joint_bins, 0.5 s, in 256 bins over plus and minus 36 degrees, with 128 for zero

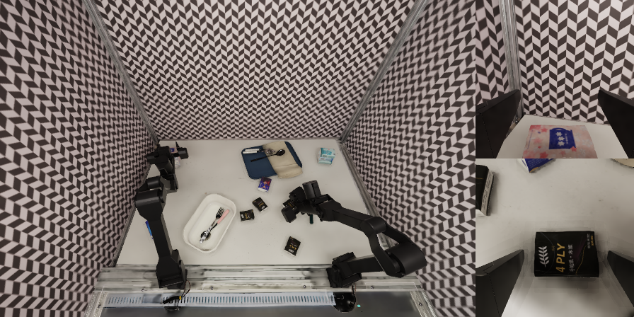R joints 18 83 31 -5 -8 -12, 295 -182 25, 47 31 -83, 53 -85 -1, 86. L joints 12 125 62 67 0 0, 563 422 160, 98 21 7, 21 -98 0, 78. Camera -110 67 878, 63 0 -78, -1 -100 -1

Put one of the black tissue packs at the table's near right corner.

129 137 128 137 129 128 153 128 128 128 128 128 128 234
